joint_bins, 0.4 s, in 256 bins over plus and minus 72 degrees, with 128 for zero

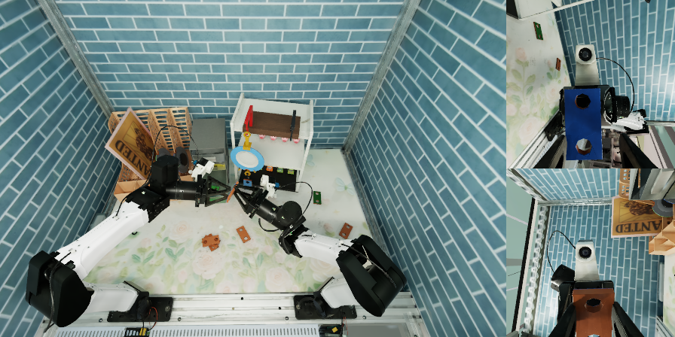R joints 37 79 29 65 -21 96, 285 -19 286, 51 83 24, 11 21 -97, 34. L joints -26 78 62 -9 58 -61, 266 17 300, 7 -97 -22, -13 -23 97, 50. Camera -128 -60 894, 64 -1 -77, -1 -100 1

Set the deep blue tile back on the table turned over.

129 127 127 127 131 127 77 128 128 128 128 128 128 87
